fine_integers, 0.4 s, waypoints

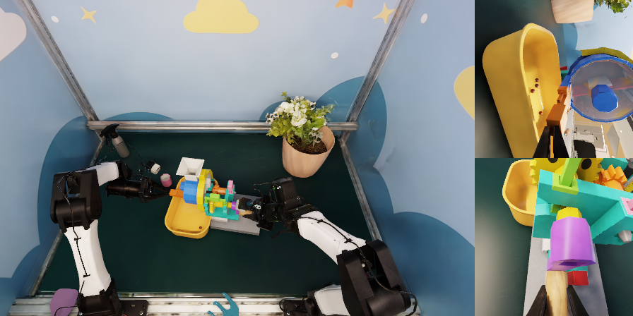R 283 -100 109, 29 72 -63, 95 -16 26, 21. L 376 196 92, 3 -97 -25, -17 -25 95, 5. Camera -117 -63 898, 63 0 -77, 0 -100 0
28326,-10010,10915,-18426,-17669,-11193,2065,37590,19641,9237,18188,-1362,1443,492

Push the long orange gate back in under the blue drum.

28339,-10021,10929,-18427,-17664,-11196,0,37143,17789,9816,18121,-1556,1511,608
